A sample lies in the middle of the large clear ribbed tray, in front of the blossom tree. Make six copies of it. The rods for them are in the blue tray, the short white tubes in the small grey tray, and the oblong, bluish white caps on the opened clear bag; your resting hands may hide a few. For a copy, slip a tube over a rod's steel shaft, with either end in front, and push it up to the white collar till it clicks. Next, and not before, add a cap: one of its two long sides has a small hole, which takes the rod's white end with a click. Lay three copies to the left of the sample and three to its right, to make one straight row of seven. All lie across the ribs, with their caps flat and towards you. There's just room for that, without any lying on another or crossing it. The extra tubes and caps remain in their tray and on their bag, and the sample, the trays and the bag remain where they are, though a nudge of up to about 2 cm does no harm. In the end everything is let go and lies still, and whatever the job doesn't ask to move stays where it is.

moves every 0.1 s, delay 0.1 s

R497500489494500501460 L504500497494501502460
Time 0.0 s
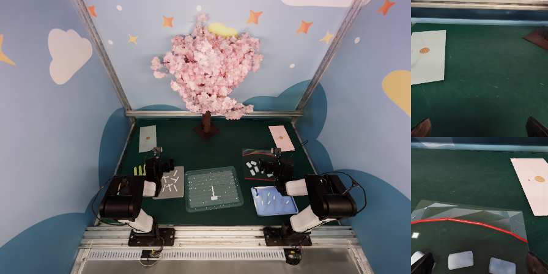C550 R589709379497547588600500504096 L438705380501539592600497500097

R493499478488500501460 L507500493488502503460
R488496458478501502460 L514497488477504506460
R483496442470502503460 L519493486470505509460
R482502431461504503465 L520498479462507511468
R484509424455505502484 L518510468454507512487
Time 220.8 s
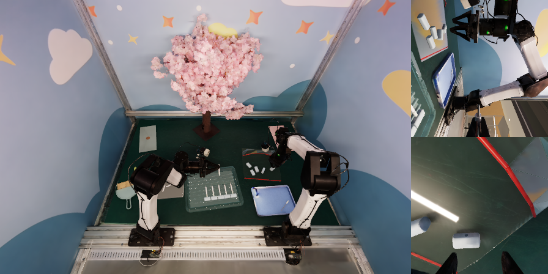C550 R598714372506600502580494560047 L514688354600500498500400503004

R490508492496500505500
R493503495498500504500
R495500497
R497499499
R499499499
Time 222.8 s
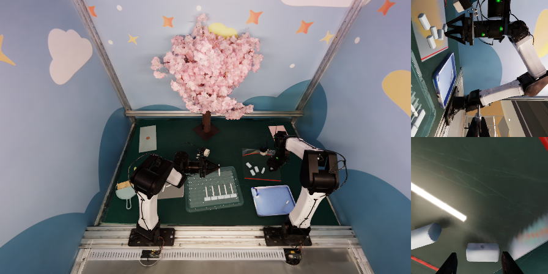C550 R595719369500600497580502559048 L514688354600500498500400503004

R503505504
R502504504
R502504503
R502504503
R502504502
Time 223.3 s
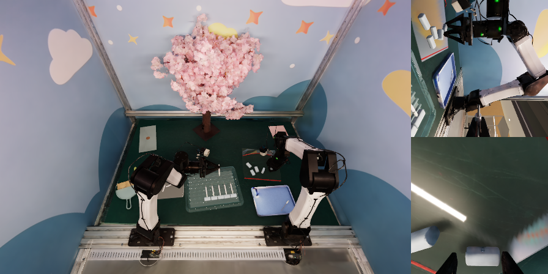C550 R595720369500600497580502559048 L514688354600500498500400503004

R502503502
R502501501
hold
hold
hold
hold
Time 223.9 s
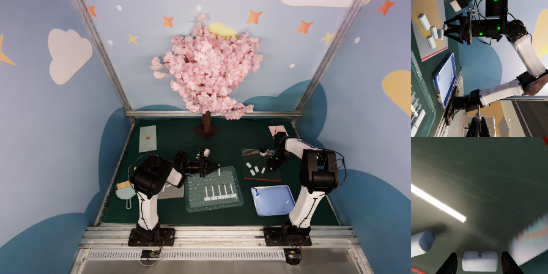C550 R596720370500600498581501559048 L514688354600500498500400503004

hold
hold
R500500500500500500477
R500500500500500500477
R500500500500500500487
R500500500500500500494
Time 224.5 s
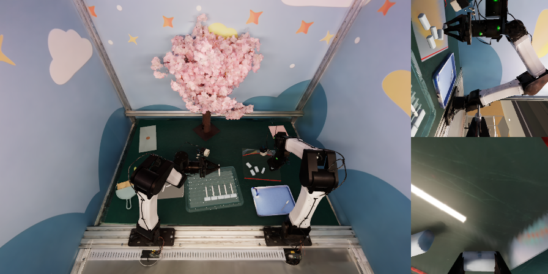C550 R596720370500600498581501559030 L514688354600500498500400503004

R500487500500500500495
R500475500500500500495
R493466497500502506505
R486459495501505511500
R465456482500509522500
R447454472498513531500
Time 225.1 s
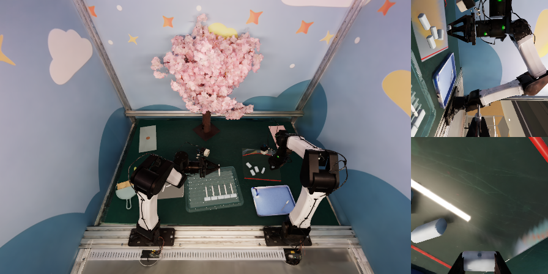C550 R595717369496600495581506558030 L514688354600500498500400503004

R432456464496515537500
R424462457492515541500
R420468455489515543500
R417469457488514544500
R416467460488513544500
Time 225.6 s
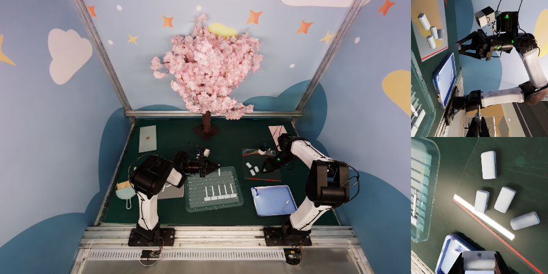C550 R576705357458590494581541542031 L514688354600500498500400503004

R417465465489513544500
R418464469489512544500
R419464471489511544500
R420463474488509545500
R421461477488507546500
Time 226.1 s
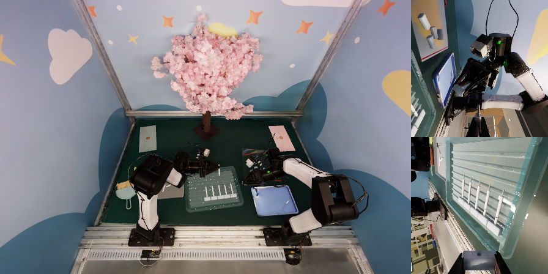C550 R543700336417555489553583515030 L514688354600500498500400503004

R428459486490505543500
R429456490492504542500
R434456491494502540500
R436457488493500539500
R448457493495499534500
